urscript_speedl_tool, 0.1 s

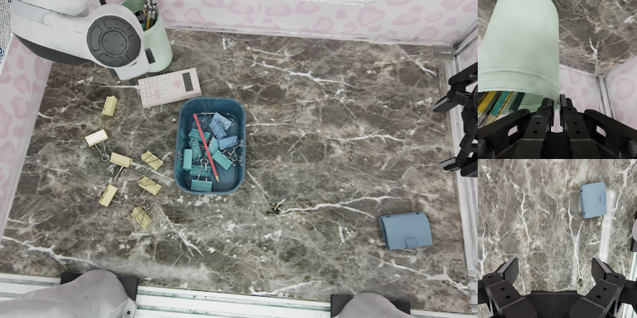R 316 442 163, -1 100 1, -6 1 -100, 85. L -278 585 492, -32 67 67, -91 -3 -41, 6. Camera 754, 0 96 28, 100 0 0

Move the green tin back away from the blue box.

speedl(in_tool([0.000, 0.000, 0.000, 0.00, 0.00, 0.00]), a=5) # right
rq_move(0) # right
speedl(in_tool([0.000, -0.006, 0.000, 0.00, 0.00, 0.00]), a=5) # left
rq_move(254) # left
